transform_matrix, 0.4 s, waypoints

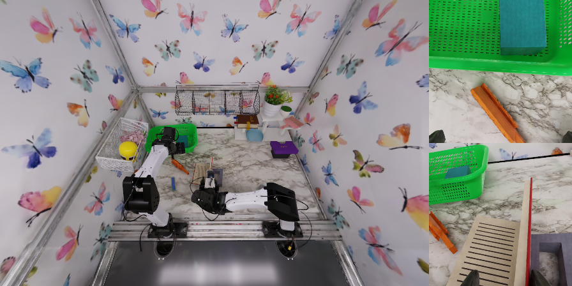R 230 97 146, 93 15 -35, 10 -98 -16, 40. L 405 306 179, 51 10 -85, 19 -98 0, 95. Camera -124 59 888, 64 0 -77, 0 -100 0
right matrix: 0.363 0.100 0.926 0.230 -0.109 -0.983 0.149 0.097 0.925 -0.155 -0.346 0.146; gripper: 0.040
left matrix: 0.838 0.187 0.512 0.405 0.161 -0.982 0.097 0.306 0.521 0.001 -0.854 0.179; gripper: 0.095

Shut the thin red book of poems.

right matrix: 0.261 0.264 0.929 0.230 0.427 -0.894 0.134 0.122 0.866 0.361 -0.346 0.141; gripper: 0.039
left matrix: 0.837 0.195 0.512 0.405 0.167 -0.981 0.101 0.306 0.522 0.001 -0.853 0.178; gripper: 0.096
